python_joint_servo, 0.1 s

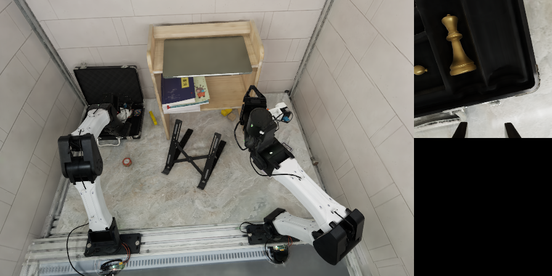R joints 30 60 59 3 37 91, 350 -219 413, 99 -13 3, -3 -2 100, 52. L joints 1 121 98 -51 0 20, 473 311 75, 28 -1 -96, -32 -94 -9, 30. Camera -182 -38 956, 56 -4 -83, -7 -100 0
right.servo_j([0.519, 1.044, 1.031, 0.050, 0.643, 1.581])
right.gripper.move(0.052)
left.servo_j([0.023, 2.111, 1.714, -0.881, 0.006, 0.348])
left.gripper.move(0.030)

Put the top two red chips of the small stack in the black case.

left.servo_j([0.008, 1.964, 1.507, -0.792, 0.001, 0.509])
